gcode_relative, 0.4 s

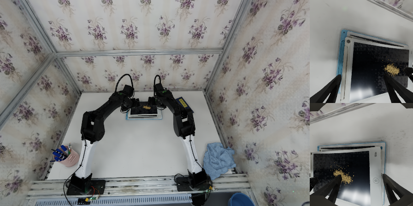R 541 -99 59, 39 25 -89, 0 -96 -27, 90. L 522 72 65, 39 -19 -90, 13 -96 26, 90. Camera -125 -70 894, 63 -3 -77, -3 -100 1

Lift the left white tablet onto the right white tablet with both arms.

T1 G91 G1 X1.4 Y0.5 Z-12.5 A0.0 B-0.1 C-0.7 S90.4
T2 G91 G1 X1.8 Y0.3 Z-15.0 A-0.4 B-0.1 C-0.7 S90.4
